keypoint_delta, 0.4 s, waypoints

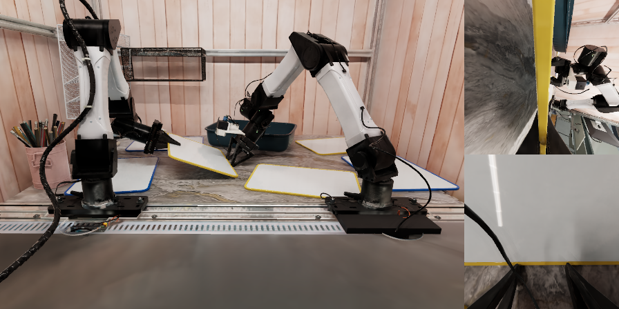R -1 302 931, -59 79 -14, -22 0 98, 70. L -179 245 908, 91 38 17, 37 -93 8, 6. Camera 314, 0 29 96, 100 0 0

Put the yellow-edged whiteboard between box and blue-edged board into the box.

R512489503508505497508506507 L494478494499505499503495500
